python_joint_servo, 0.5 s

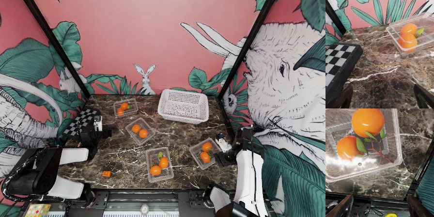R joints -29 60 49 -70 -1 -44, 160 -389 126, 15 -7 -99, 23 -97 10, 80. L joints 2 89 22 43 -6 8, 385 321 84, 90 10 -41, 4 -99 -14, 94. Camera -52 -59 798, 64 -1 -77, 0 -100 1
right.servo_j([-0.513, 1.048, 0.856, -1.215, -0.016, -0.767])
right.gripper.move(0.080)
left.servo_j([0.034, 1.558, 0.389, 0.744, -0.101, 0.132])
left.gripper.move(0.094)

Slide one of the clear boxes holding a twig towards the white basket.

right.servo_j([-0.569, 1.180, 0.820, -1.191, -0.043, -1.049])
